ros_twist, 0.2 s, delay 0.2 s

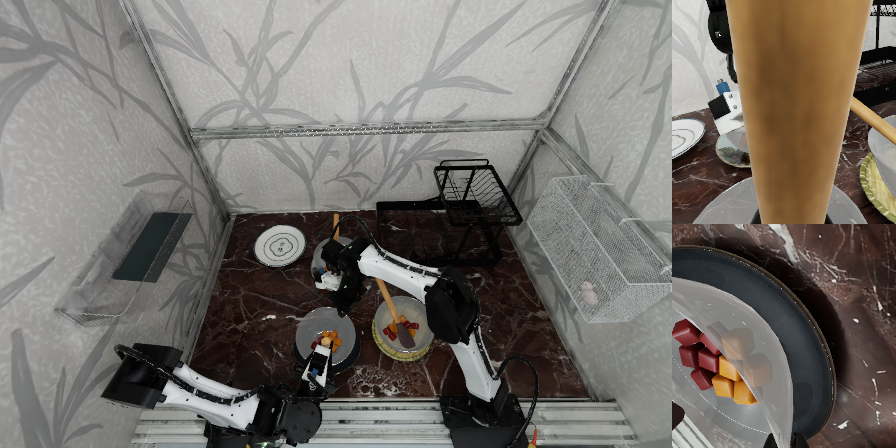R 244 41 91, -25 23 -94, 72 -61 -34, 6. L 120 82 184, 94 -34 -3, -34 -93 -13, 17. Camera -132 36 904, 67 1 -75, -3 -100 -4

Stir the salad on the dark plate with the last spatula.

right_twist: {linear: {x: 0.000, y: 0.000, z: 0.000}, angular: {x: 0.00, y: 0.00, z: 0.00}}
right_gripper: {position: 0.002}
left_twist: {linear: {x: 0.000, y: 0.000, z: 0.000}, angular: {x: 0.00, y: 0.00, z: 0.00}}
left_gripper: {position: 0.000}
